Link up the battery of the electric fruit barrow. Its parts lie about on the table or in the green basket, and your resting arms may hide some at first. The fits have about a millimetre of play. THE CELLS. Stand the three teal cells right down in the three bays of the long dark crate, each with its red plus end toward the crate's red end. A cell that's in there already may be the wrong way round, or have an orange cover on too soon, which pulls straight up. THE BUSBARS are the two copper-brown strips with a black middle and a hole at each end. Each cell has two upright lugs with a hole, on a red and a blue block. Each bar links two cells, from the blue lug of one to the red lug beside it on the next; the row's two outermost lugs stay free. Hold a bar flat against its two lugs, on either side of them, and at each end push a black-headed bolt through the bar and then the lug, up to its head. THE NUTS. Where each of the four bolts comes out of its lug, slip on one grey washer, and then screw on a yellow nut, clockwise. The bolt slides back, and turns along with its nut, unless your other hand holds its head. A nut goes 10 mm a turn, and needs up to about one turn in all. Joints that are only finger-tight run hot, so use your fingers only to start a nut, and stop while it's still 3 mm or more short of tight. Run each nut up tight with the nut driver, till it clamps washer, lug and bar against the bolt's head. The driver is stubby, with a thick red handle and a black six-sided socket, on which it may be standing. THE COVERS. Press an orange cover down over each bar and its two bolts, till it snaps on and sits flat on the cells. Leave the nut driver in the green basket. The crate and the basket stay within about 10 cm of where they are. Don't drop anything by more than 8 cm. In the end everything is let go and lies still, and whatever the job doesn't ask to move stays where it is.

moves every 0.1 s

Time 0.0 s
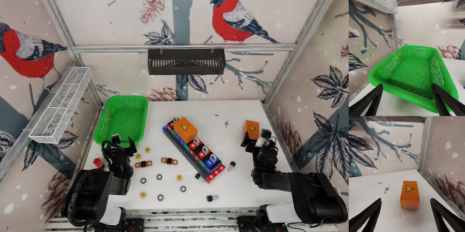C550 R604686374522512597597500478090 L431689368466511593594502534091

R485496501496495500500
R470492503492490499500
R465489503490488499500
R461488505488487499500
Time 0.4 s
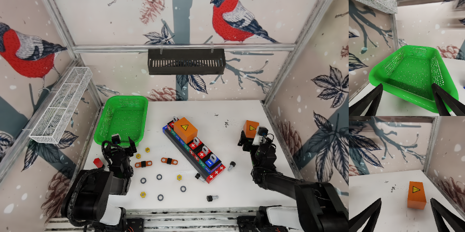C550 R597682374515515598599499485090 L431689368466511593594502534091

R460496504484486498500
R463503502483487498500
R462502501482486497500
R460500500482486497500
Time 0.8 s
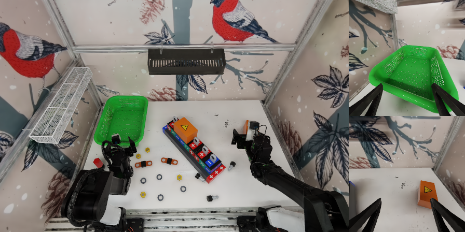C550 R585680376502527596600497499090 L431689368466511593594502534091

R462497500484487497500
R461496499485486496500
R460497498484486496500
R462499498485487496500
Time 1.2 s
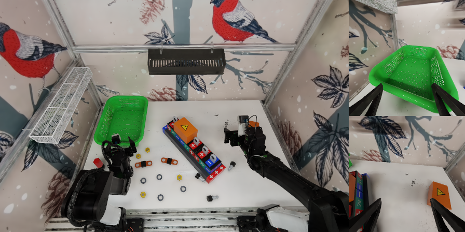C550 R572676377490539592599495513090 L431689368466511593594502534091

R460500499484486496500
R459504498482486495500
R461503498484487495500
R459503497484487495500
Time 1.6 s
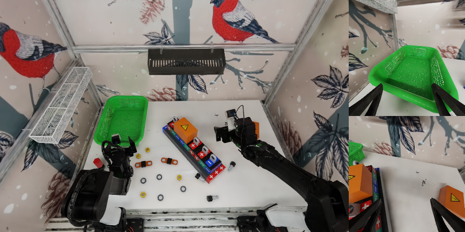C550 R560675378479551584596495527090 L431689368466511593594502534091

R459504496483487494500
R461504496484488494500
R459504496484487494500
R459507494484487493500
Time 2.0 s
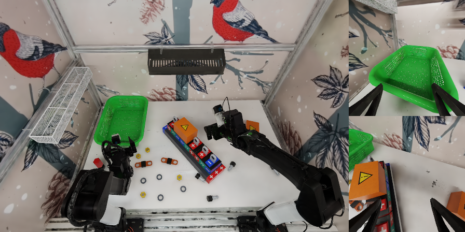C550 R546674379473562573592495539090 L431689368466511593594502534091

R460507495484488493500
R459508494484488493500
R460508493483488493500
R462508493484489493500
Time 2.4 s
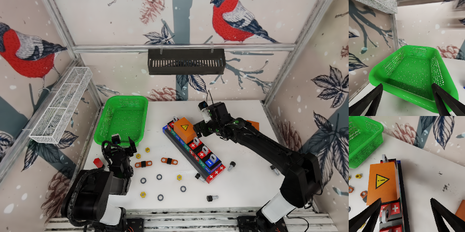C550 R532675381468572561587496550090 L431689368466511593594502534091

R474508491487491494500
R480508490488493494500
R483507490489494495500
R480504493491494496500
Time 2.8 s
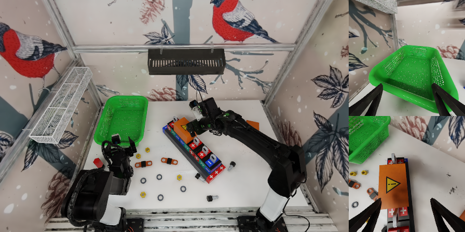C550 R526676381468578553584497555090 L431689368466511593594502534091

R482505492491494496500
R486506492492495496500
R488505493493496496500
R490505493493496497500
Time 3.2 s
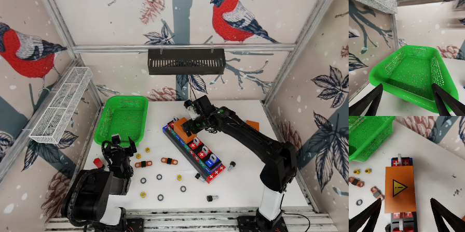C550 R520676380468582548581498558090 L431689368466511593594502534091

R489504493494496497500
R490504494494496497500
R490503494494496497500
R493503494495496498500
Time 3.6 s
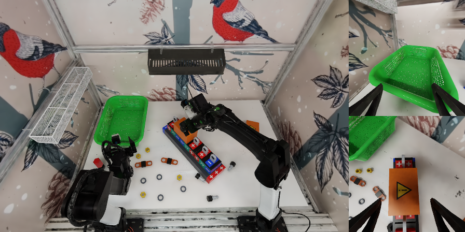C550 R518677381469584544580498560090 L431689368466511593594502534091

R496504493496497498500
R498504492496497498500
R498503494497498498500
R497503494497498499500
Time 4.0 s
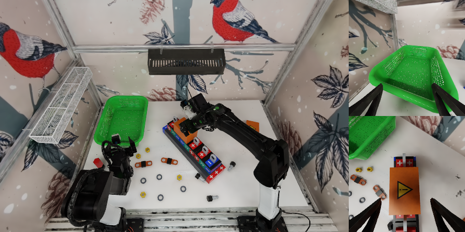C550 R518677380469585543580499560090 L431689368466511593594502534091

R497502495498498499500
R497502496
R498501498
hold
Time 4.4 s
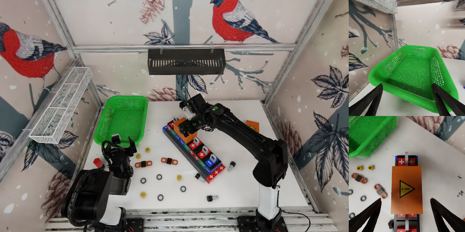C550 R517677379469586541579499562090 L431689368466511593594502534091

hold
hold
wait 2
R500508505499501500500
R500516509498502499500
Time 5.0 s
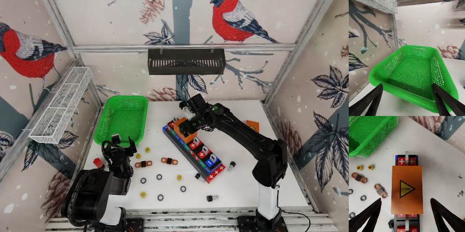C550 R517678379469586540579499562090 L431689368466511593594502534091

R500515509498502499500
R499515510
R498511510
R497509511502502502500
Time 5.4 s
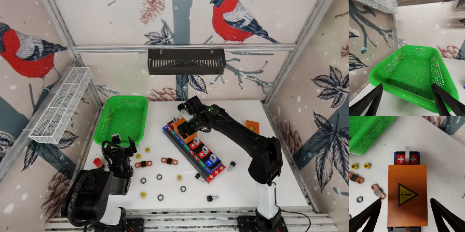C550 R516684380471588538579499562090 L431689368466511593594502534091

R497511511501502502500
R498513509
R500512507
R501511506
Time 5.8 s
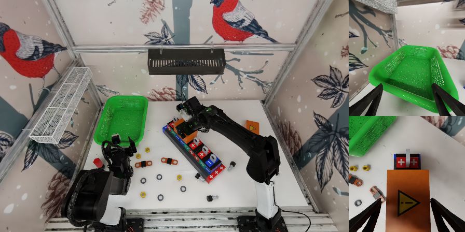C550 R514686382470587539578499562090 L431689368466511593594502534091

R501511505
R501513505
R501516505
R502515504
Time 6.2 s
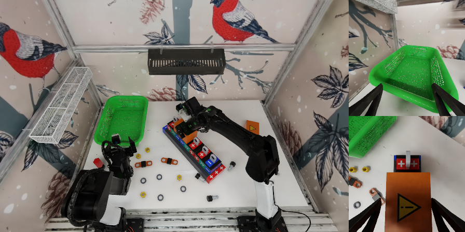C550 R513687383470587539578499562090 L431689368466511593594502534091

R503513503
R503510502
R503508502
R504508502
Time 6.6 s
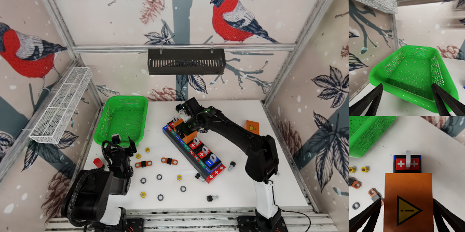C550 R513688383470587539578499562090 L431689368466511593594502534091

R504508502
R504507502
R503503502
R503501503
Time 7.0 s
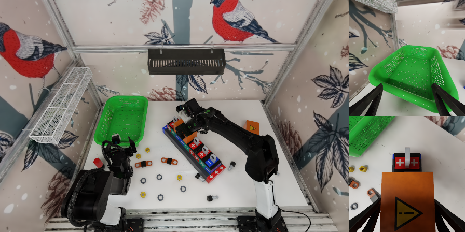C550 R514689383470587539579500562090 L431689368466511593594502534091

R502501501
hold
hold
hold
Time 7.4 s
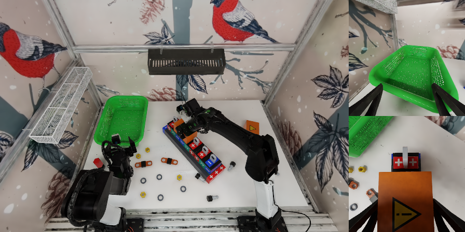C550 R514690383470587539579500561090 L431689368466511593594502534091

R500499500500500500460
R500499500500500500460
R500499500501500500460
R500499500501500500460
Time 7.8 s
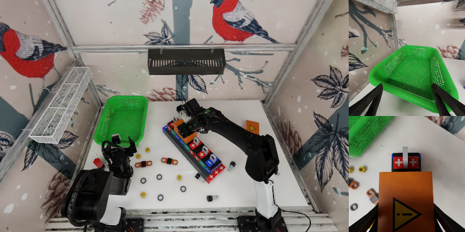C550 R514690383470587539579500561072 L431689368466511593594502534091

R500499500501500500460
R500499500501500500460
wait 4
R500491500
R500483500
R500475499
R500467499
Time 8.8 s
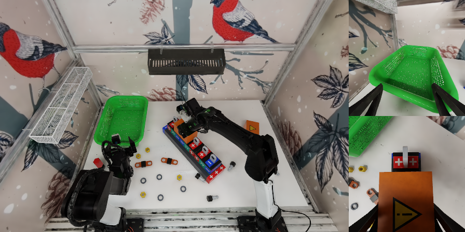C550 R514690383471588538579500561072 L431689368466511593594502534091

R500460500
R500453500
R501454498
R500459498
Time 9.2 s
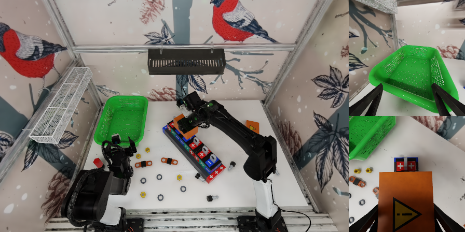C550 R514679384470587539579500561072 L431689368466511593594502534091

R500472499
R500484499
R501494497
R500495498
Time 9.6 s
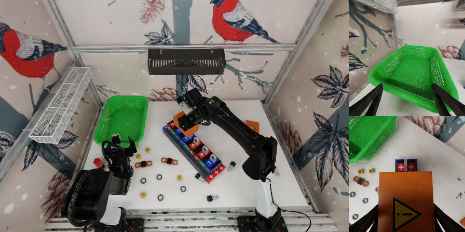C550 R514675383470587539579500561072 L431689368466511593594502534091

R499493499
R498491500
R498491501
R499492502
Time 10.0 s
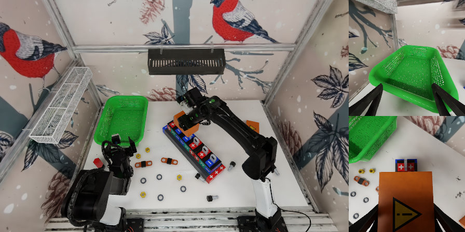C550 R514674383470587539579500561072 L431689368466511593594502534091

R500496501
hold
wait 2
R513492503500503500490
R526485507500506500490
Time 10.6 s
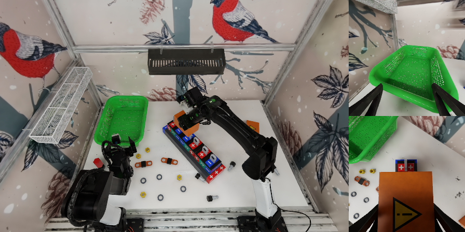C550 R515674383470587539580500560072 L431689368466511593594502534091

R536478509501509500490
R531479508501508500490
R533488504502508501490
R535495500502508501490
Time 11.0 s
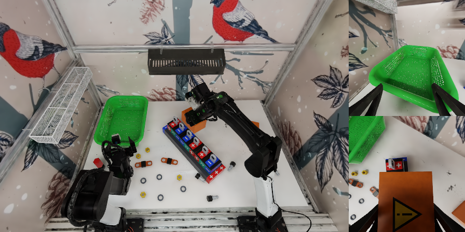C550 R525673387475589539584500554072 L431689368466511593594502534091

R540502500503509502490
R539507504505509503490
R536512507506509503490
R531515508507508503490
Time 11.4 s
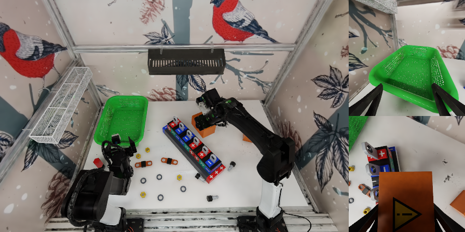C550 R537679385480590539588500547072 L431689368466511593594502534091

R527518508507508503490
R526519508508507503490
R526518508508508504490
R526518508509507504490
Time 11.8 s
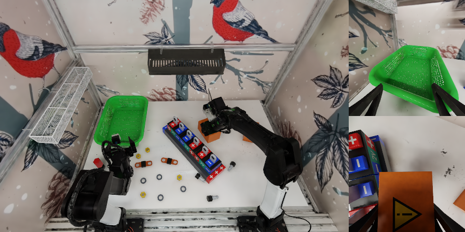C550 R547693385484590540592499539072 L431689368466511593594502534091

R526518509509508503490
R525518509508507503490
R516507509508505503490
R515505508508505503490
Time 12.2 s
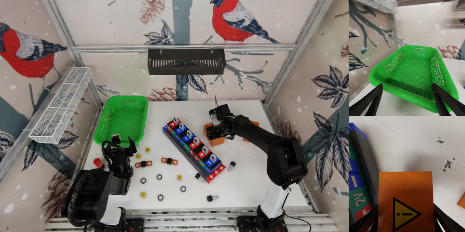C550 R554702386486590542594499533072 L431689368466511593594502534091

R513504507508505503490
R515507505507505502490
R515506504506505502490
R511500505506503502490
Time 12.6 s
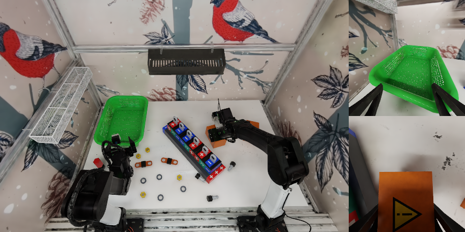C550 R558707386487589544596499530072 L431689368466511593594502534091

R507497505506502502490
R504497504505501501490
R503499502504501501490
R503502501503501501490
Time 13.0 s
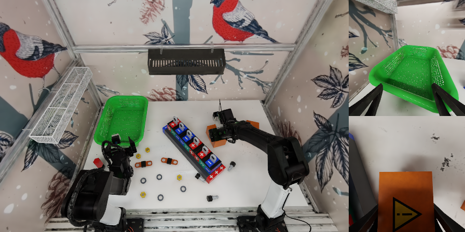C550 R559708387487587547596500528072 L431689368466511593594502534091

R503505500
R503506500
R503508500
R503509500
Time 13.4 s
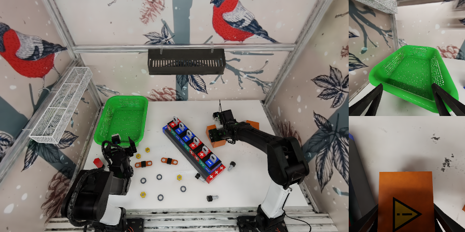C550 R559709388486587548596500528072 L431689368466511593594502534091

R504509499
R504508499
R504507499
R504507499
